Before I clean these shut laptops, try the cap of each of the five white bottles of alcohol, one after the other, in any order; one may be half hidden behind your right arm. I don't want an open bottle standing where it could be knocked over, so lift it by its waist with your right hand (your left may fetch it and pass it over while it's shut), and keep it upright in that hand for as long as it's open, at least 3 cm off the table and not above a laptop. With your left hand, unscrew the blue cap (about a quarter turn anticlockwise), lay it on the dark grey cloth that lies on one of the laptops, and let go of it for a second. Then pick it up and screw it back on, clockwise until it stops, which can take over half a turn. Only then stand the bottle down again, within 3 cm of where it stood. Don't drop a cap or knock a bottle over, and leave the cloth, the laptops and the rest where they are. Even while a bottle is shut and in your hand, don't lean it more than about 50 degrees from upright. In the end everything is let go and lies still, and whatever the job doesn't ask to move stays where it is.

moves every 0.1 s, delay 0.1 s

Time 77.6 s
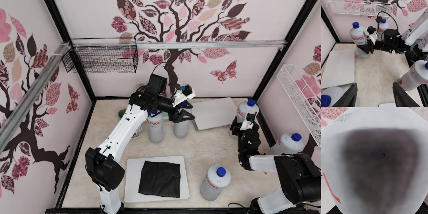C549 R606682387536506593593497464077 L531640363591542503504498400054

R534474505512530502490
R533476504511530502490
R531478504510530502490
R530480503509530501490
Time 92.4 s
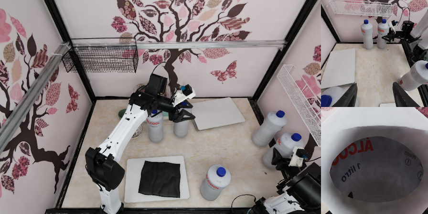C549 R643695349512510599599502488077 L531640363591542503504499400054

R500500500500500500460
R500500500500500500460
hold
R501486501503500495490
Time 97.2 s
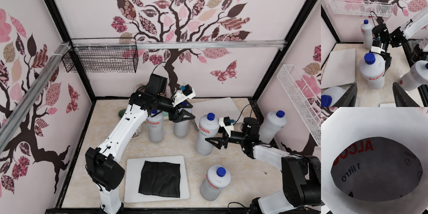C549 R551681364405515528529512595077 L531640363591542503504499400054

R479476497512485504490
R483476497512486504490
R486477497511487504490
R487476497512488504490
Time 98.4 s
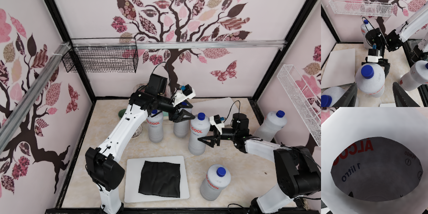C549 R542681364402515516518511598077 L531640363591542503504499400054

R497479496510492504490
R498485495508494503490
R499491496505496502490
R499496497503498501490
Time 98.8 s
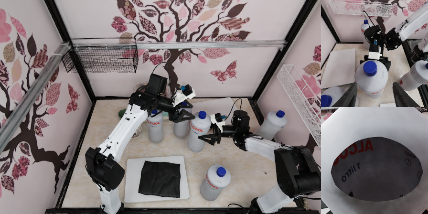C549 R541676363401511511512504599077 L531640363591542503504499400054

R500498499
hold
hold
hold
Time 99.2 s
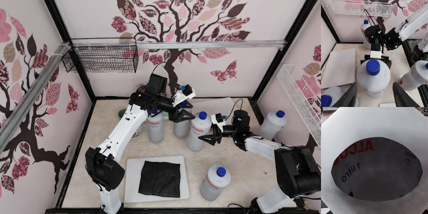C549 R541675363401510510510503599077 L531640363591542503504499400054

hold
L511504501
L520508501
L524510503
L524514507
L519516511
L516515511499497501500
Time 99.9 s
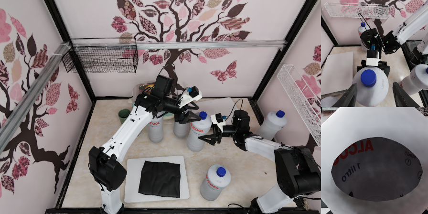C549 R541675363401510510510503599077 L538641362591541501502499400054

L514513509
L512511508
L512512508
L511514509499498502500
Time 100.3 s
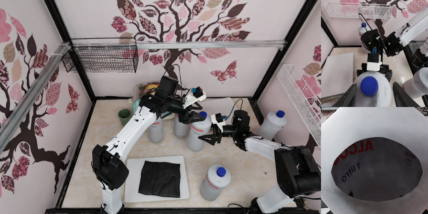C549 R541675363401510511511503599077 L542642362591541502502500400054

L511515508499498502500
L510512508
L507507507
L505506507
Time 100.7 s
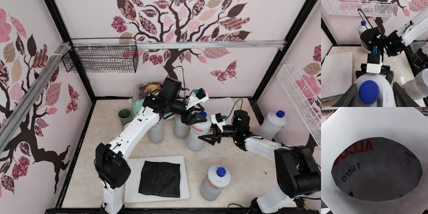C549 R541676363401510511511503599077 L544644362591542502502499400054

L503505507
L503505507
L503505507
L503505506
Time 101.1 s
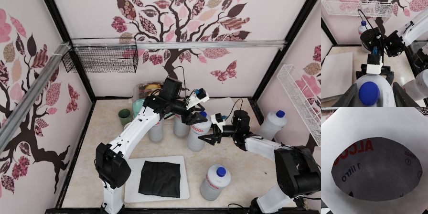C549 R541676363401510511511503599077 L544644363591542502503499400054

L503505505
L502502503
hold
hold
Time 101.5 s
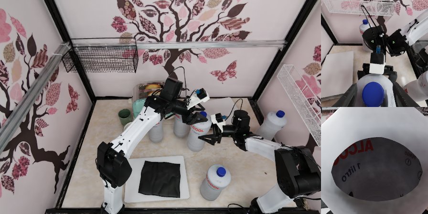C549 R541675363401510511511503599077 L545646364590543503504499400054

hold
hold
L500500500500500500460
L500500500500500500460
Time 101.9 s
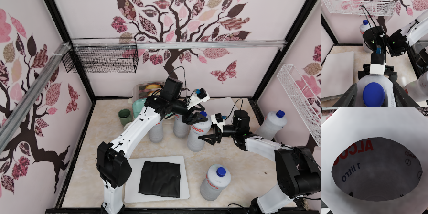C549 R541675363401510511511503599077 L545646364590543504504499400036

L500500500499500500465
L500500499499500500470
L500500499499500500470
L500500499499500500470
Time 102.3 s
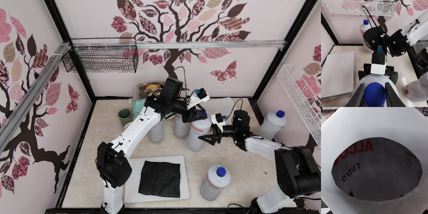C549 R541675363401510511511502599077 L545646364590543504505500400030

R500500500499503500490 L500500501499492500490
R500500500499506500490 L500500503499484500490
R500500501500510500490 L499500503500477500490
R499496503503511501490 L498496503502473500490
R498493506504513501490 L497493504503470499490
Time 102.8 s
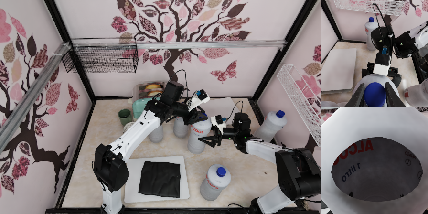C549 R542677362402511515515506599077 L545648364589544514517497402030

R498492508504514501490 L497493507503469499490
R499493508504514501490 L496494507503469499490
R499493508504514501490 L496494507503469499490
R498493508504513500490 L495494505503469499490
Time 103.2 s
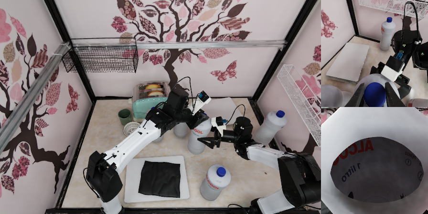C549 R542677362405512527528506596077 L546648365579545542547499412030

R498492507505513500490 L495493504503469498490
R498491507505513501490 L494492503503470498490
R498492506506513501490 L495492502503471498490
R497492506506513501490 L494491501503471498490
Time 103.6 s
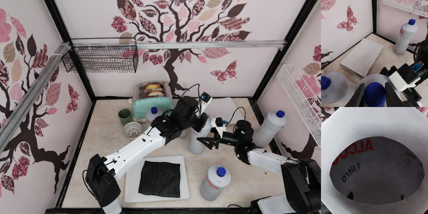C549 R542677362408513538539507592077 L545648366562546564571501430030

R498492507506513501490 L494489501502471498490
R499492507506514501490 L495488502502471498490
R500492508506514501490 L497489502502471498490
R500493508506514500490 L496490501502471497490
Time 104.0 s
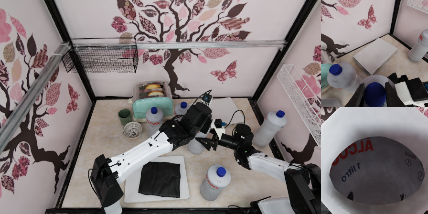C549 R541677362413514548549507587077 L544647367541545579588504453030

R500493507506514500490 L495490501502471497490
R500493506506510500490 L496486499502480497490
R499493505506507501490 L497485498502488497490
R499490506507504501490 L494486498501493499490
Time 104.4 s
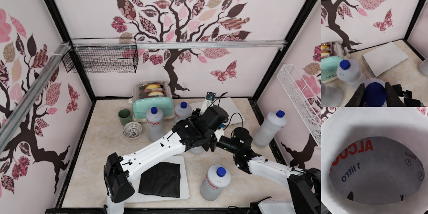C549 R541679362418516555556507582077 L547643366527542587596501470030

R502487508508504502490 L488484502500494502490
R503487508508504502490 L487484499501495503490
R503487508508504502490 L486487494500496504490
R502487507508503502490 L484496487500496505490
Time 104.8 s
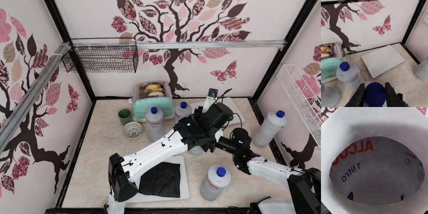C549 R541679362419516556558507581077 L546637365525542587596499473030

R502487506508502502490 L484499483500496504490
R501489504507501502490 L484499482501496503490
R500492503505501501490 L481498484501496503490
R500496502503500501490 L478492487502496501490
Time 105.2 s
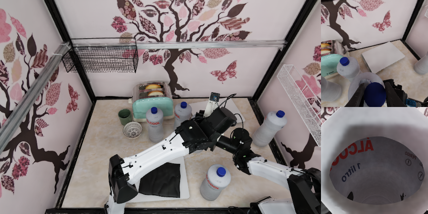C549 R541676363420512558559503581077 L547640360524544586596501472030

L478489489503496501490
L479489490503496501490
R499502499 L481490491503496501490
R499502499 L481493491502496501490
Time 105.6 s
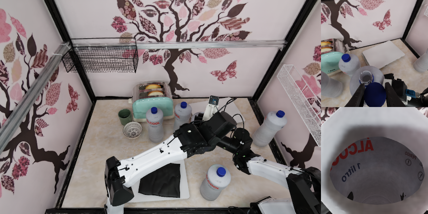C549 R541675364420510559559502581077 L545639357525544586596501472030

L481494493502496501490
L482492495502496501490
L482491497503496501490
L483491499503496501490
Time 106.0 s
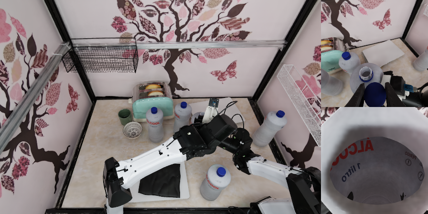C549 R541675364420510559559502581076 L545640355524544586596501473030

L483491499503496502490
L484491499503496501490
L486491499502497501490
L490494499
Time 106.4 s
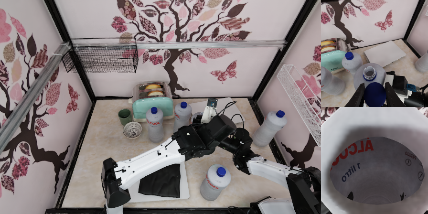C549 R541676364420510559559502581076 L542638355522542588597501475030

L495499500
L499503501
L501504501
L501503501
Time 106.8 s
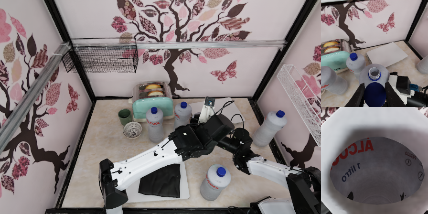C549 R541676364419510558559502581076 L540637355521542588597502476030

L501503501
L502503501
L502503501
L502503500
L502503500
L502503500
L502502501
L496514493
L490525486
L484532479500499500490
L488508483502499495490
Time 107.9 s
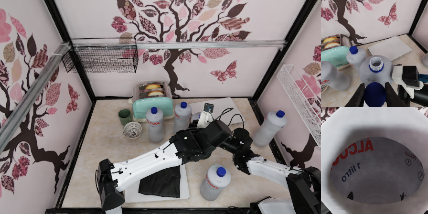C549 R541676364419510558559502581076 L538649351518547586596510475030

L487499486504498490490
L485501488505497489490
L480514484504497492490
L487508488503498492490
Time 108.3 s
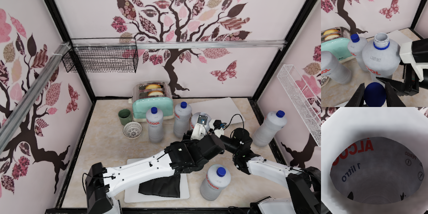C549 R541676364419510558559502581076 L532656346518546587596509475030

L488509490503498492490
L486511491504497491490
L481518487504497493490
L486510490503498493490
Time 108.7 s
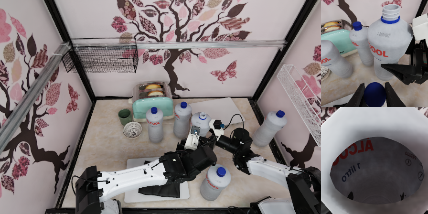C549 R541676364419511558559502581076 L526666342518546587597509476030

L487509492503498492490
L486512493504498491490
L482520490503498493490
L487513492503498493490
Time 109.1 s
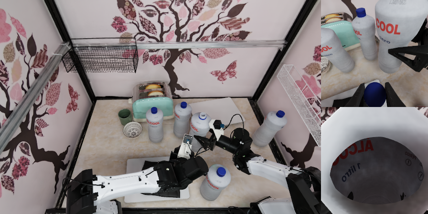C549 R541676364419511558559502581076 L520675338518546587597508476030

L489511493503498492490
L488514493504498492490
L483522490503498493490
L488514493503498494490
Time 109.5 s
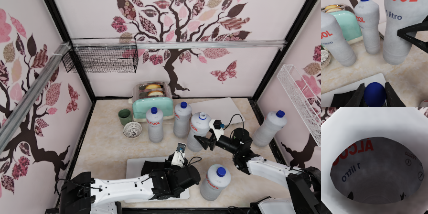C549 R541676364419511558559502581076 L515685335518545587597508476030

L489513494503498493490
L488515494503498492490
L484524492503498493490
L488516494503498493490
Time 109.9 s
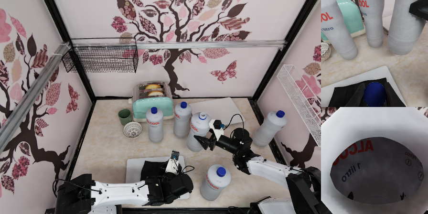C549 R541676364419511558559502581076 L509694332518545587597508476030

L490515495503499493490
L490516495503499492490
L486524493503499493490
L491516495503498493490
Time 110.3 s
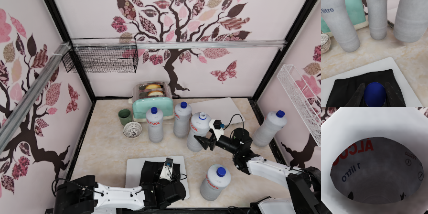C549 R541676364419511558559502581076 L503704330518545587597508476030

L494515496503498493490
L495515497503498493490
L492519497502498495490
L495512498502498495490
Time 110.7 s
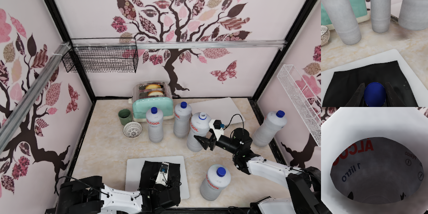C549 R541676364419511558559502581076 L499712328518544588597507476030

L500507499502498494490
L501506500502499494490
L499509500502499496490
L499508500502499496490
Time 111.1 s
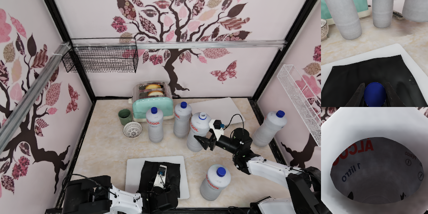C549 R541676364419511558559502581076 L498716327519544588597505476030

L502503500502499496490
L503502500502499496490
L502502501502499496490
L500505501502498497490
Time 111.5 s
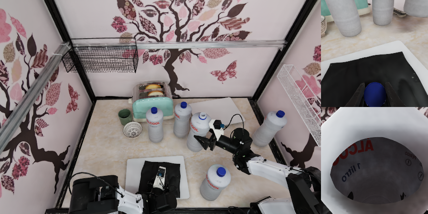C549 R541676364419511558559502581076 L498719327520544588597504476030

L500506501502498498490
L501503501502499497490
L501500501502499497490
hold
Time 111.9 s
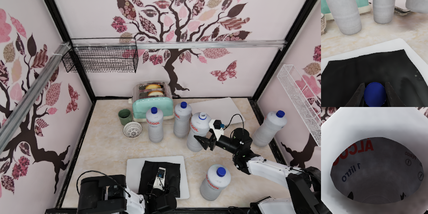C549 R541676364419511558559502581076 L498721327520543588597503477030

hold
hold
hold
hold
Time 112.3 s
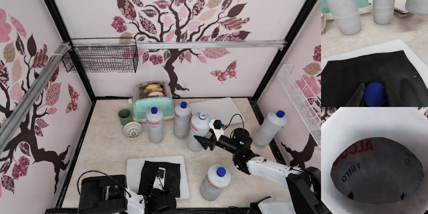C549 R541676364419511558559502581076 L498720327520542588597502477030

hold
hold
hold
hold
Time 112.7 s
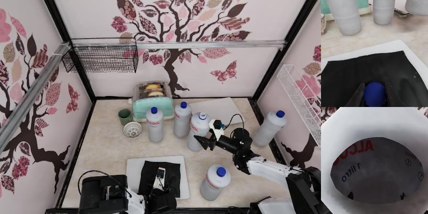C549 R541676364419511558559502581076 L498720327520542589597502477030

hold
L500500499500500500520
L500500499500500500520
L500500500500500500519
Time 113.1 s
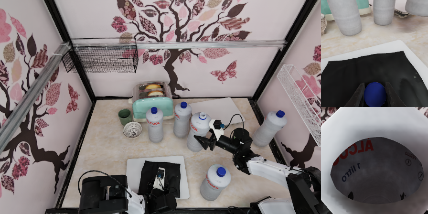C549 R541676364419511558559502581076 L498720327520541589597502477049

hold
hold
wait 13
L500500499500500500460
L500500499500500500460
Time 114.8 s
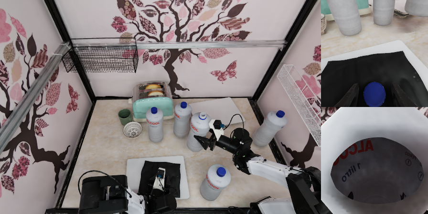C549 R541676364419511558559502581076 L498720327520541589597502477031

L500500500500500500469
L499500500500500501471
L499500500500500501471
L500500500500500500471
